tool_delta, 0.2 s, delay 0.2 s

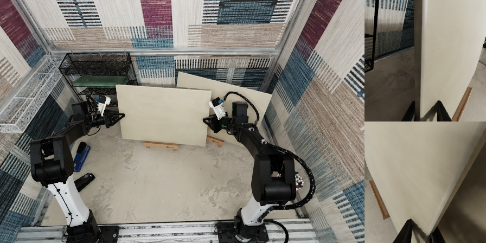R 114 682 566, -69 44 57, 70 19 69, 22. L -316 693 609, 85 21 48, 53 -36 -77, 22. Camera 879, -1 78 63, 100 1 0

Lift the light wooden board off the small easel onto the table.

R534493483501497503496 L536513492500498497495
